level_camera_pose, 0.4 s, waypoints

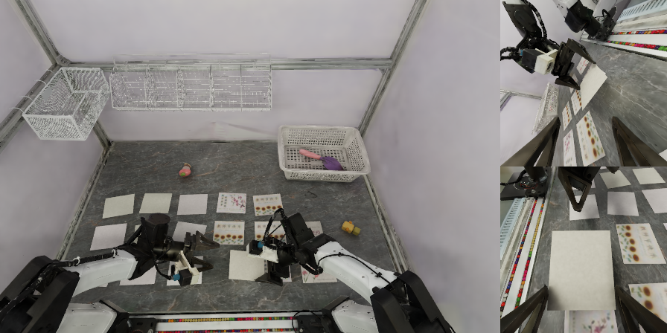R 34 818 273, -72 69 -3, 1 5 100, 88. L -110 782 288, 95 32 -1, -28 81 -51, 71. Camera 883, 1 78 63, 100 -1 0
R509705318428569497501505600088 L473695322595532499472581449071

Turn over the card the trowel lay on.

R507701319424565498498501600085 L484697319596527501473596499069
